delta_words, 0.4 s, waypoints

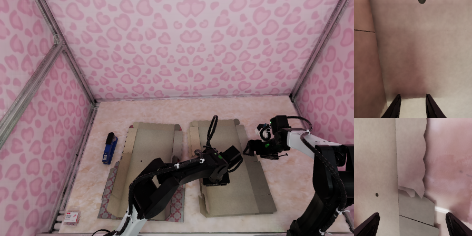R 306 861 475, -38 89 23, 92 39 3, 85. L 117 873 358, 9 98 17, 100 -9 2, 31. Camera 897, -4 78 63, 100 5 0

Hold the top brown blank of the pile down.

R left 4 down 2 near 6 tipnear 1 tipleft 1 open 1 L left 9 down 12 away 2 tipaway 1 ccw 2 tipleft 1 open 1
